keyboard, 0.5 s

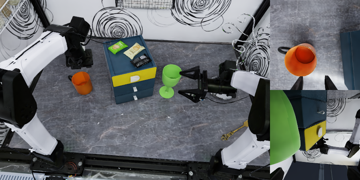R 191 573 410, -98 8 19, -19 -3 -98, 92. L -222 590 509, -5 95 32, 99 1 15, 35. Camera 763, 0 84 55, 100 0 0

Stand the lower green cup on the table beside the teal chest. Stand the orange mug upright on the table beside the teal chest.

-
